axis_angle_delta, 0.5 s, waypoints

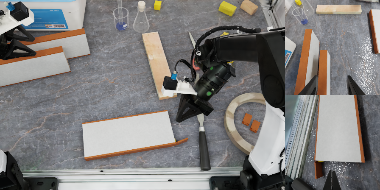R 196 -133 47, -49 57 -66, 85 14 -51, 0. L 355 287 178, 20 -67 -71, -97 -24 -5, 49. Camera -119 -8 727, 50 -2 -87, -1 -100 2

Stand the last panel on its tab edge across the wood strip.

right position: 0.0 0.0 0.0; rotation: -0.06 0.99 -0.10 0.1
left position: -12.8 -8.1 -3.0; rotation: -0.10 0.98 -0.17 20.4; gripper: 0.7
